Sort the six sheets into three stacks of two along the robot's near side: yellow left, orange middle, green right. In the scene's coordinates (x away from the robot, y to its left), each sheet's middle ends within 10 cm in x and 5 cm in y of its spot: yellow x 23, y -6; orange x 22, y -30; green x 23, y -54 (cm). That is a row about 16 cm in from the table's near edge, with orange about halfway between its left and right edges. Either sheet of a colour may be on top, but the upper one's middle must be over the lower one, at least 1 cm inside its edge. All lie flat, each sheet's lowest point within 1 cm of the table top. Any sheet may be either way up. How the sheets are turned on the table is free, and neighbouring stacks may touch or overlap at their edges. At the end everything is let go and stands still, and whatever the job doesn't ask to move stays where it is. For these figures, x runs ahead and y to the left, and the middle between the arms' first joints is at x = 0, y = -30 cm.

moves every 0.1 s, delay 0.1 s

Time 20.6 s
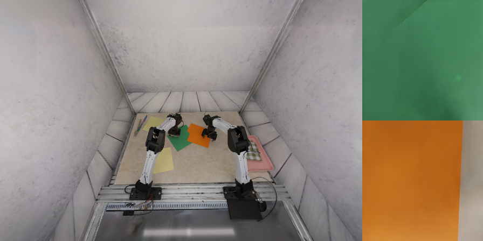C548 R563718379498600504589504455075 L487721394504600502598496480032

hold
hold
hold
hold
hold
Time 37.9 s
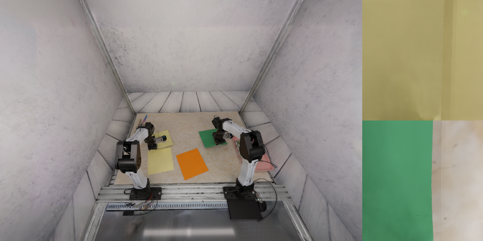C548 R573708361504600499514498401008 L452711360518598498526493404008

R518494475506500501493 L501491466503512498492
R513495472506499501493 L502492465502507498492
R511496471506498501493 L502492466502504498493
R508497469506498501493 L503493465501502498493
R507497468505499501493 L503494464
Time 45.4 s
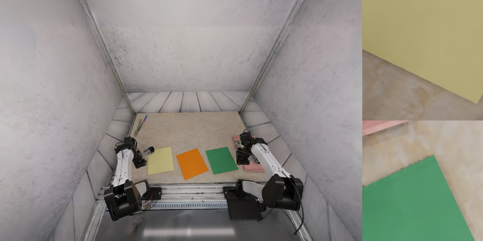C548 R596697322505600503469504405032 L438698327519598507554496416032

hold
hold
hold
hold
hold
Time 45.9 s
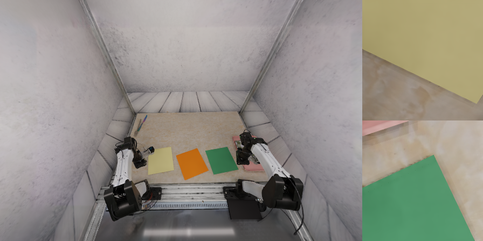C548 R596697322505600503469504405032 L438698327519598507554496416032

done
